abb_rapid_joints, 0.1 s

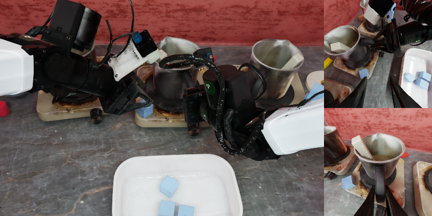R joints 40 101 46 29 18 10, 395 -50 121, 86 30 -42, 33 -95 0, 17. L joints -24 88 62 -22 30 32, 331 59 178, 32 -70 -64, -92 -38 -4, 41. Camera -85 29 599, 67 -2 -74, 0 -100 2
T_ROB_R: MoveAbsJ [39.5,100.5,45.6,29.2,18.1,9.7], vmax, fine, tool0;
T_ROB_R: g_MoveTo 17.4;
T_ROB_L: MoveAbsJ [-24.5,87.6,61.8,-21.5,30.1,31.6], vmax, fine, tool0;
T_ROB_L: g_MoveTo 41.4;

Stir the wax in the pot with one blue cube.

T_ROB_R: g_MoveTo 0.0;
T_ROB_L: MoveAbsJ [-22.2,93.1,67.2,-12.8,29.8,23.5], vmax, fine, tool0;
